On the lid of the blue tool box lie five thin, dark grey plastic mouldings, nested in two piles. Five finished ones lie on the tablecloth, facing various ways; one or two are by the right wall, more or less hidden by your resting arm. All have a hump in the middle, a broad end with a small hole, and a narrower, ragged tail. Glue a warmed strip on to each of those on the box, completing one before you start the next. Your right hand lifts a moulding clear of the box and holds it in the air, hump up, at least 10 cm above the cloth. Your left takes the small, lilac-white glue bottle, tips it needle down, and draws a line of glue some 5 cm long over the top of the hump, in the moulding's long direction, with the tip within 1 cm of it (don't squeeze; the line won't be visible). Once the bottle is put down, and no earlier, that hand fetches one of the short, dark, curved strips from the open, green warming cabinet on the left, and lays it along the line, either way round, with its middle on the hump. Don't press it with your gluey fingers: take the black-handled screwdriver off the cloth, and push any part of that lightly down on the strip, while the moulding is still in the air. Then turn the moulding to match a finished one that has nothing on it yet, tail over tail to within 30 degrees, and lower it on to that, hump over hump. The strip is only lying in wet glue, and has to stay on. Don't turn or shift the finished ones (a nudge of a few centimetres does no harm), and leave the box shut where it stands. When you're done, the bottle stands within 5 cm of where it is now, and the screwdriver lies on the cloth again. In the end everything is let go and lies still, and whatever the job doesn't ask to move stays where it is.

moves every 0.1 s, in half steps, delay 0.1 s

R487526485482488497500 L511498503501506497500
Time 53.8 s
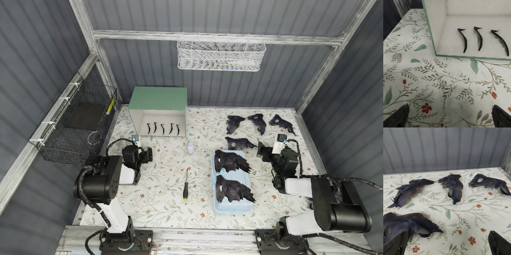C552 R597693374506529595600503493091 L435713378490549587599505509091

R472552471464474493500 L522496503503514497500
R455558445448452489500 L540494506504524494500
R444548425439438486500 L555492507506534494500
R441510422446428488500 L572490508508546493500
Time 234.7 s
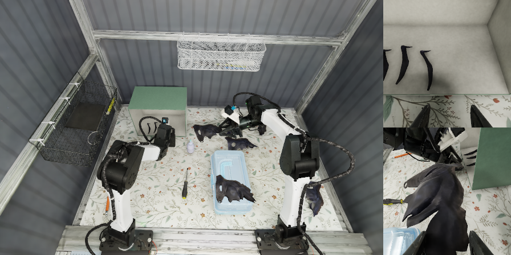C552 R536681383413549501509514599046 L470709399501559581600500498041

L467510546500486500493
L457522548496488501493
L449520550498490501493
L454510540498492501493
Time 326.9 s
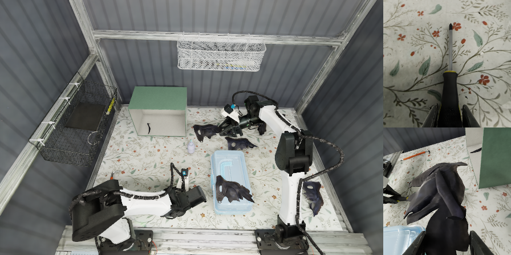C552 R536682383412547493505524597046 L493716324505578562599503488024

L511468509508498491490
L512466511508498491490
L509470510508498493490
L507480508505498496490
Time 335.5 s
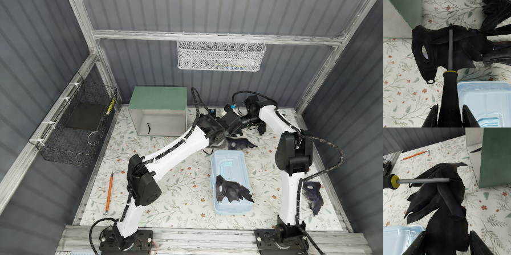C552 R536682383412548493505524597046 L521668360500585553600501499024

L485488486492502507500
L496474495496502501500
L516462510504502492500
L527470519507500489500
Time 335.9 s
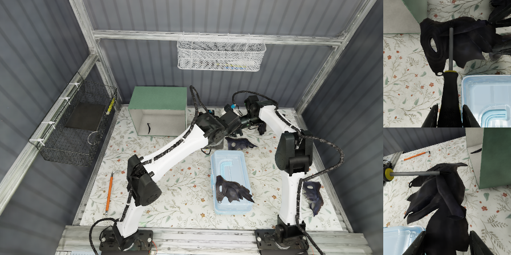C552 R536682383412547493505524597046 L518666357497587549600505498025

L528490521506500492500
L525508519
L525512519
L526508521504500494500
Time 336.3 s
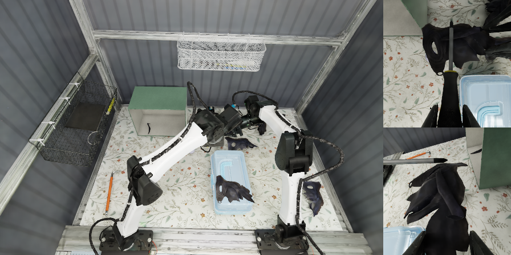C552 R536681383412547493505524597046 L518662357498587550600503498025

L526504521506500494500
L523502520506500494500
L520496517506500494500
L514492512506500494500
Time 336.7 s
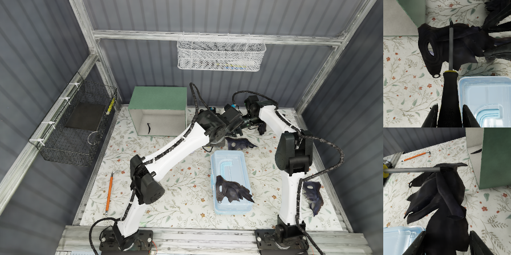C552 R536681383412547493505524597046 L520664359498587550600503498025

L506492506504500494500
L501496502
L497500499
L495500497
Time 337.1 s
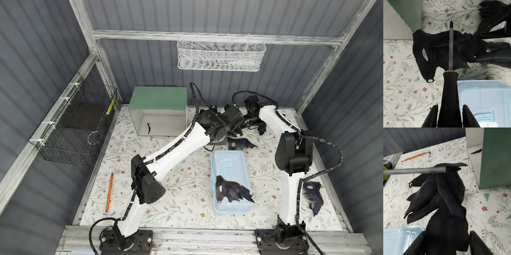C552 R536681383412547493505524597046 L522663360501585552600500498025

L492500496
L494496496
L494496496
L495492497
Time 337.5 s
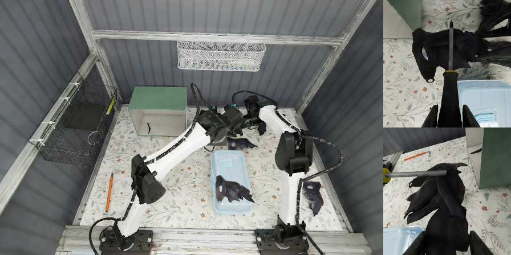C552 R536682383412547493505524597046 L522664360500586552600501498025

L495492497
L496490499
L497490499
L497492499
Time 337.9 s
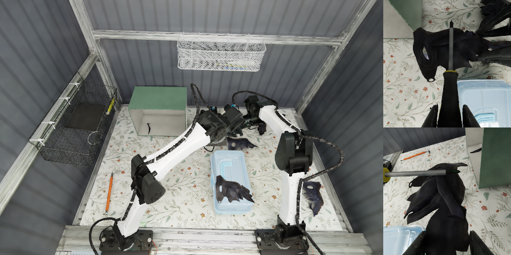C552 R536682383412547493505524597046 L522664360500586551600501498025

L497494499
L497496499
hold
hold
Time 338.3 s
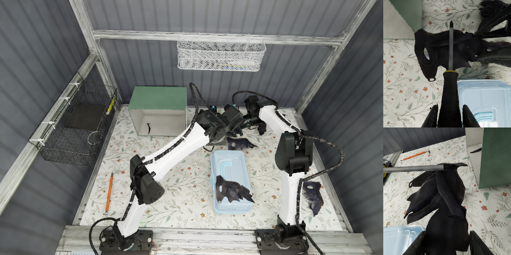C552 R536682383412547493505524597046 L522663360501585552600500498025

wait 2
L495496491499500503500
L493488483497498505500
R507502502 L491476478501498504500
R516504503503500501490 L493464477509496501500
R537510505504502501490 L501472483518494496500
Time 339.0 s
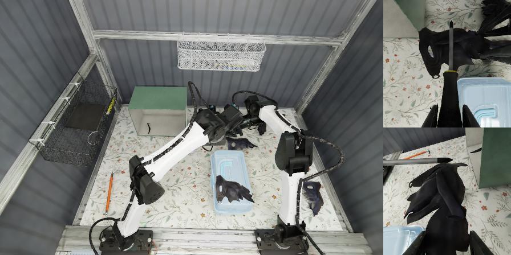C552 R536682383412547493505523597046 L520662359500586551600501499025

R557516509507504502490 L509476489526494489500
R582528507503508501490 L502492487526494489500
R597538500499508503490 L499500490525492488500
R608546497495510504490 L498510488524494488500
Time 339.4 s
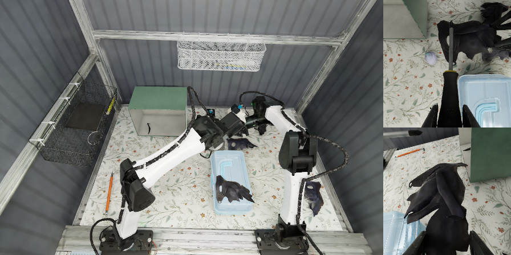C552 R546683386412548499509519598046 L518661354500582557600501498025

R613554493493510504490 L498518486522494489500
R613566491492508502490 L496524482520496489500
R608578490492508501490 L496528482519496488500
R596580492495504497490 L494534481518498486500
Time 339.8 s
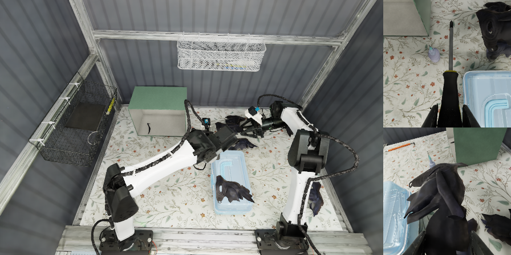C552 R566688388412548508517516597046 L514666348500579561600501499025

R588576493499502496490 L496538480520498485500
R572570494500498494490 L492550475522500482500
R560564497504496492490 L492562469523502480500
R542560501504496494490 L480580458522504482500
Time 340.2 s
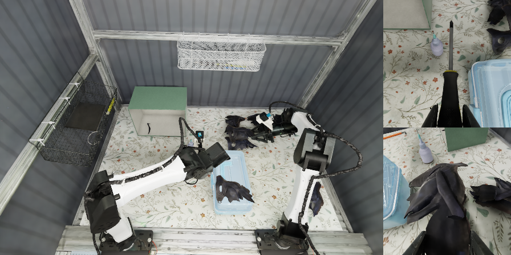C552 R581697389414550513521512597046 L509677341504576565600498496025

R530560501503496497490 L476590453520504483500
R517564501 L477590455516504484500
R508570499 L481588460514504485500
R504562494492498501490 L489576474511502488500
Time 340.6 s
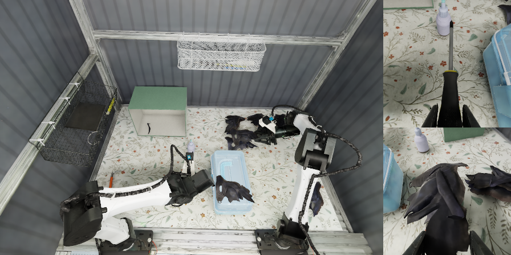C552 R585703390415551514520507598046 L500695330508573567600498491025

R500554487488498502490 L494566483510500491500
R499546484487500504490 L503558495504498494500
R499540484489500504490 L501560497501498497500
R499536484489500504490 L498556501499498504500
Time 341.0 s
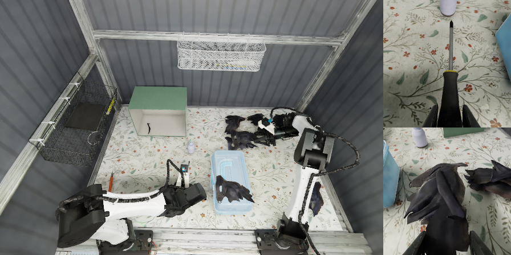C552 R586706390415552514520506598046 L496706326510573568599497488025

R500532485489500504490 L491552499497498509500
R500530487489500504490 L496534501498498507500
R500528487489500504490 L501522502
R498526488489500504490 L502518499
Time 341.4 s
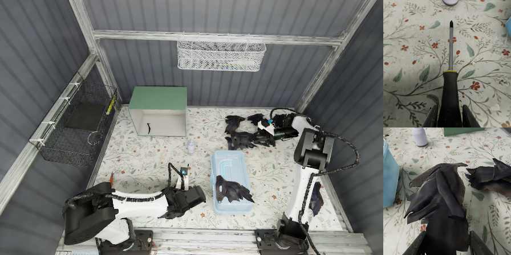C552 R586708390415551514520507598046 L495711326509574567599499488025

R498518488490500503490 L500518500
R497506490494500502490 L499518498
R498500494 L499518498
R499496496 L497516499
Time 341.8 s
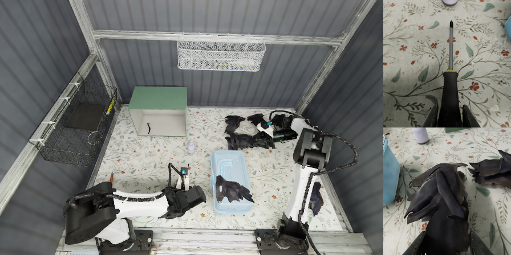C552 R586711388415551512520511597046 L495712326508574567599499488025

R499496498 L498508501
hold
hold
hold
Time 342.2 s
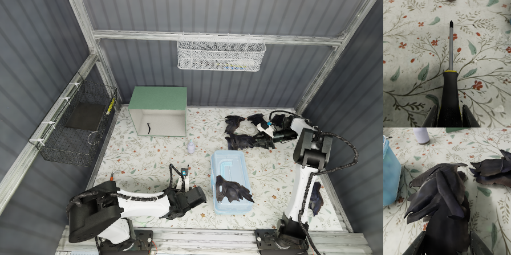C552 R585711388415551511520511597046 L494714325507574566599500489025

R501508504504500499490 L503504503501498497500
R501516508506500498490 L509510503501500496500
R501524508506498498490 L508516504499500496500
R501528510506498498490 L503522501
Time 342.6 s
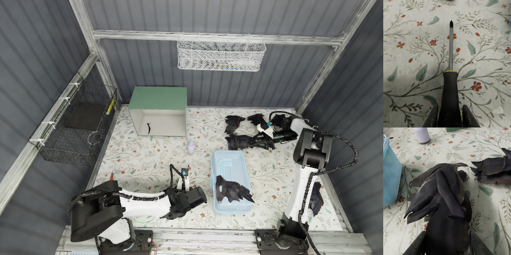C552 R585711388415551511520512597046 L495715326508574567599499489025

R501530508 L502522499496500499500
R501528508 L501520497
R500524506 L499516498494502500500
R499522504502500499490 L497516499494500502500
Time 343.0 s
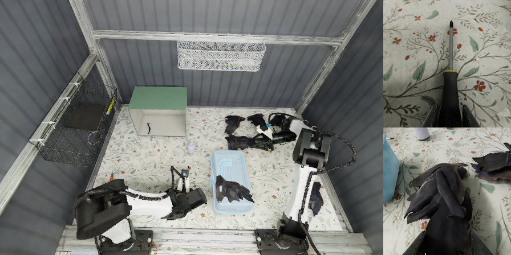C552 R585714388414551511519512597046 L495718326507574566599500489025

R499520504 L497514497494502502500
R500516506 L499512496494502502500
R500512506 L501506496
R500512506 L501504497
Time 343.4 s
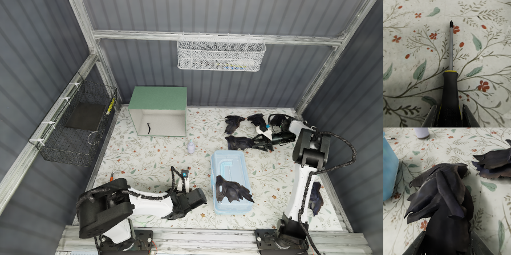C552 R585715387414551510519512597046 L495719326506575566599501490025

R500512506504500499524 L501504496496502499526
R499510504502500499524 L501504496496502499526
R499506504502500499516 L501504496496502499516
R499502503 L501504496
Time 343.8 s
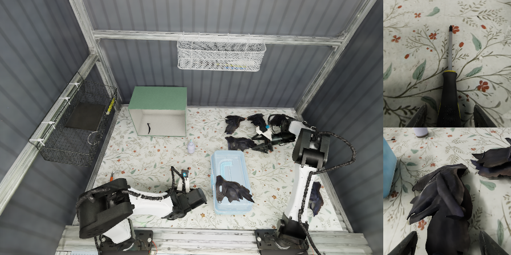C552 R585717388415551511519511598068 L495719326506575566599500490050

L499504498
hold
hold
hold
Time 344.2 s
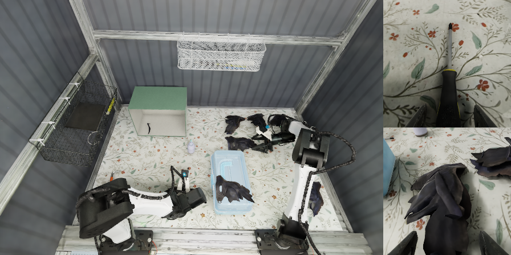C552 R585717388415551512519510598068 L495719326507576565599500490050

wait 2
R499486492494500502500 L485494492496500508500
R501474485490500503500 L472488486494500514500
R503454482490500503500 L474462485495500512500
R505434484490498503500 L484432488499500504500
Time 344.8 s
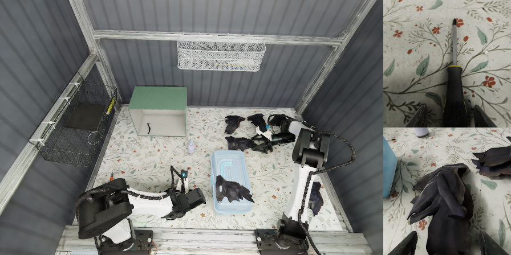C552 R585717387414550510519513597068 L492720324504578563599504489050

R515420500502500499500 L509422495498508492500
R523412514513500496500 L523428501493514485500
R520410504513502496500 L547440521492534475500
R514400491511504496500 L565444540494550462500
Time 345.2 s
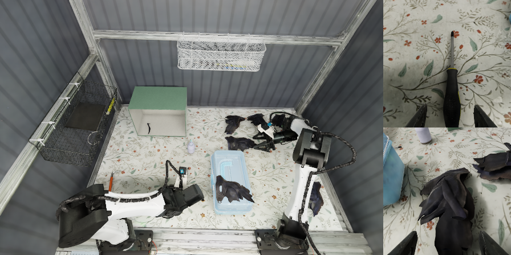C552 R586712387414550509519517597068 L493710324510578562599499486050

R503394472514510498500 L568438566504562455500
R494394456514514498500 L568434579516570453500
R478396419508518499500 L555438587530576457515
R470394400504522501500 L553436592541580457515
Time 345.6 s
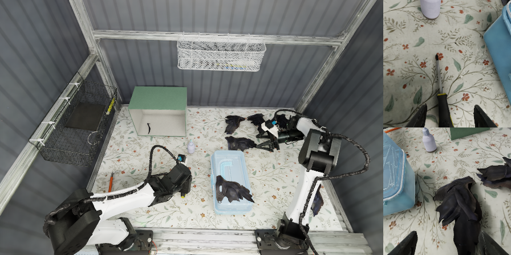C552 R586701380415550513523516596068 L496705336535576555593481468053

R459394374498524507494 L543444593550578461508
R454392365495524510494 L534454592556576465500
R451402362493526511500 L527462584559572466500
R449412361493526511500 L521464579561568468500
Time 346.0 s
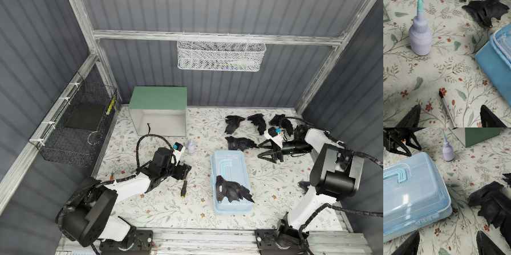C552 R579687356416550518533521592063 L494705352559562552577474442065

R448426359497522509500 L521466573562562470500
R448436357501520508500 L520462574562558472500
R453460366508512498500 L521456573564552471500
R456480376513508489500 L520458567563548473500
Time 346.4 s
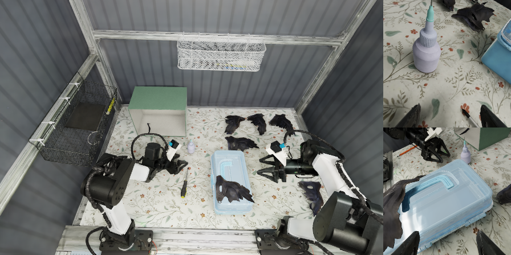C552 R570678332418550527542521588063 L492711363576547545560476424065

R463500398515502489500 L518464557560544477500
R470516413513500489500 L518470549559542481500
R476528432508498491500 L516476543553536483500
R480534444503498495500 L513484540546532487500
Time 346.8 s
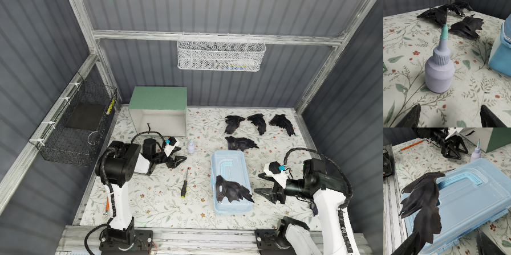C552 R564677315421551535545509589063 L492713372586531539545487412065

R488528462 L510490532535524491500
R492520475503500497500 L507492527525516494500
R498508488505500496500 L507486515519512494500
R501502496505500496500 L507484508515510495500
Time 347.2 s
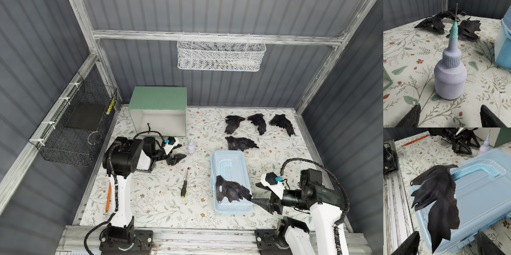C552 R562682309421552534545509589063 L492716377590525536538496408065

L508482506513508494500
R500498500505498496500 L509482508511508494500
R500498500505498496500 L506482506511508494500
R502498499505500496500 L506484506509508495500
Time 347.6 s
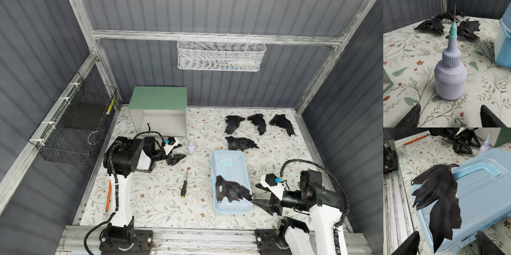C552 R562682308421552534545509589063 L492715377591523535537498407065

R503498501505500496500 L506486504508506498500
L503492503504504499500
L502496499
hold
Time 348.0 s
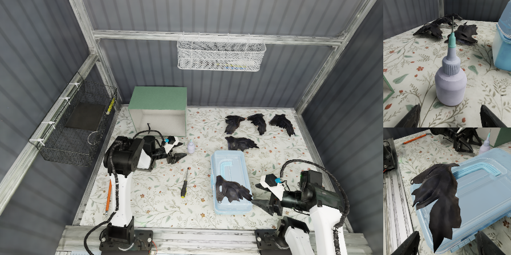C552 R562682308422552535545508589063 L493713378592521534534500406065

hold
hold
hold
R498496528506508498500 L506500504
